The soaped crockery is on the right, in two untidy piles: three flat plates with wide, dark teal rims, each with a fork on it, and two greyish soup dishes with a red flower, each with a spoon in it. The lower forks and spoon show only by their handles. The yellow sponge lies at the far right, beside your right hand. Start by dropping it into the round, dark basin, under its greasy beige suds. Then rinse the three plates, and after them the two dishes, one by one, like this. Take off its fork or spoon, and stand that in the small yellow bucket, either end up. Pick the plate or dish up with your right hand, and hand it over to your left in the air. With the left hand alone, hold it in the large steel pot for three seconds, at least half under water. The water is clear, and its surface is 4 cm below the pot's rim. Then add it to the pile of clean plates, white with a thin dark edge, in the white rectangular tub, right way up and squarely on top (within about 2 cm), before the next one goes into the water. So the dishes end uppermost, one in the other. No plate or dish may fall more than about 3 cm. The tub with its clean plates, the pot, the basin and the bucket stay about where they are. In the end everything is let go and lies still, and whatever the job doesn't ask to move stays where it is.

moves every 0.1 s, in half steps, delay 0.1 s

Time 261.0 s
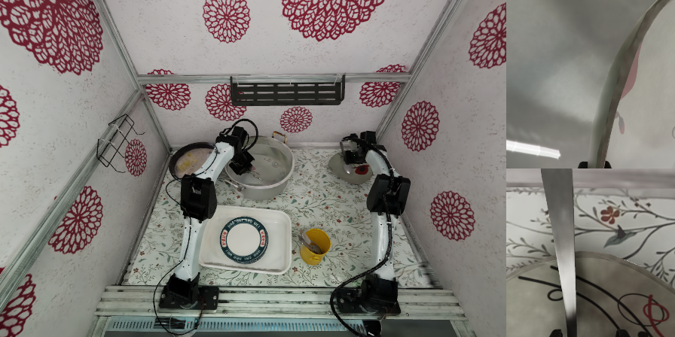C550 R619709436499582558600498504030 L492693403531593521575463554005

R495526484492500503500
R495526484489500502500
R495526484489500502500
R496524483489500502500
R496524483489500502500
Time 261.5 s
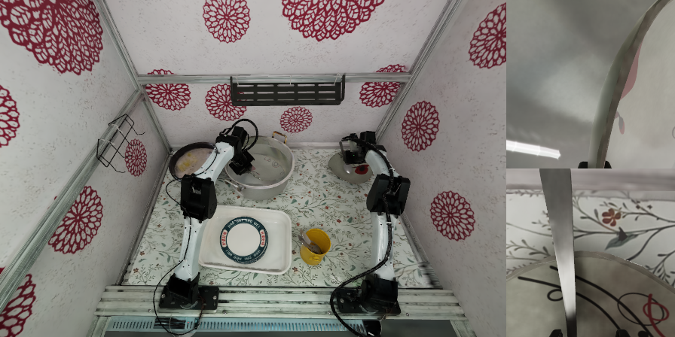C550 R619709436499581558600498505030 L492693403531593521575463554005

R496524483489500502500
R496524483489500502500
R496526483489500502500
R496524483489500502500
R496510486489500502500
R497496488489500502500
R494478487489498502500
R491458487492494503500
R488460484497490502500
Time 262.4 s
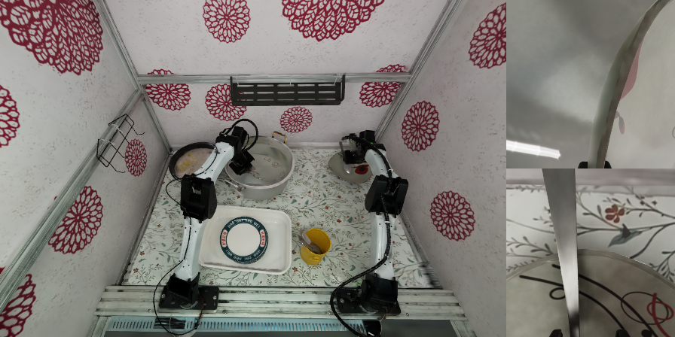C550 R617711435497585553600500506030 L492693403531593521575463554005

R494452487504488500500
R506448494509492499500
R511430502515496498500
R514428508515498498500
R514428508515498498500
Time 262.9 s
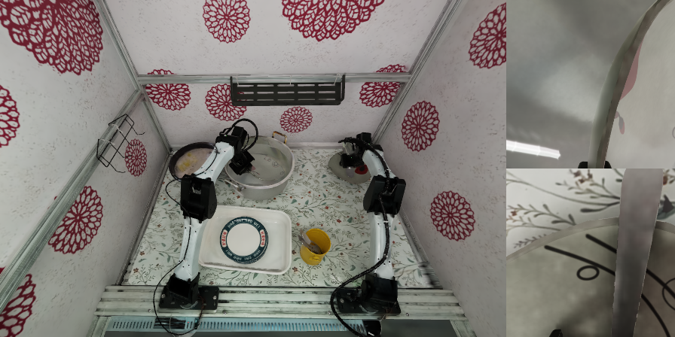C550 R614714432493587549599501511030 L492692403531593521575463554005

R514428508515500498500
R514428508513500499500
R515428509513502499500
R515430512515502498500
R511438514515502498500
